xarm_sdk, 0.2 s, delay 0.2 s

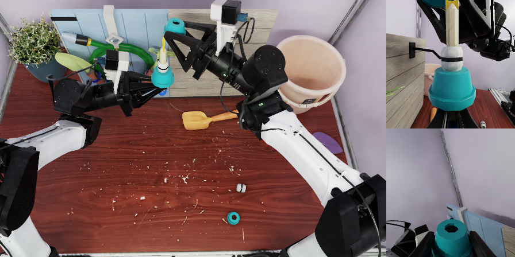R 420 -8 424, 50 84 22, 85 -44 -27, 42. L 382 32 295, 12 -98 18, -98 -10 15, 11. Camera -7 -7 861, 44 -6 -90, -2 -100 5
right.set_servo_cartesian([419.6, -8.4, 424.2, -51.6, -69.5, -67.6])
right.set_gripper_position(411)
left.set_servo_cartesian([382.0, 32.1, 295.5, 38.4, -76.5, 58.0])
left.set_gripper_position(108)

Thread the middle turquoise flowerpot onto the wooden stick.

right.set_servo_cartesian([418.3, -8.2, 427.5, -50.3, -69.4, -68.9])
right.set_gripper_position(0)
left.set_servo_cartesian([384.6, 30.8, 286.5, 48.1, -75.5, 49.0])
left.set_gripper_position(0)
